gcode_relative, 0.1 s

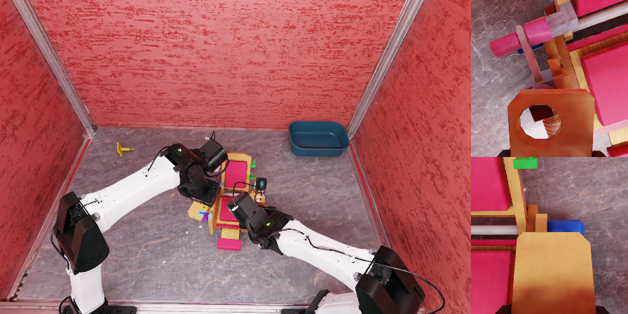R 285 -135 118, 70 -5 -71, -8 -100 0, 49. L 305 27 155, 22 -9 -97, -39 -92 0, 49. Camera -117 -55 872, 63 -1 -78, 1 -100 2

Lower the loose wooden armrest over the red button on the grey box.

T1 G91 G1 X0.0 Y0.0 Z0.0 A0.0 B0.0 C0.0 S37.2
T2 G91 G1 X-0.4 Y-0.2 Z-1.3 A0.0 B0.0 C0.0 S37.4
